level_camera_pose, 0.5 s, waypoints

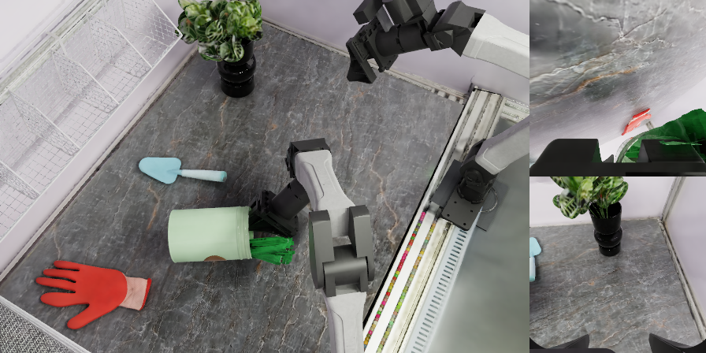R 215 864 792, -62 67 40, 55 1 83, 73. L -47 1007 485, -64 69 -34, -2 -46 -89, 9. Camera 1094, 1 86 51, 100 -1 0
R554716448438567540555501583073 L488752371436569466498454411009

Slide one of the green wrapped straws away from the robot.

L486749378435575488495480402000
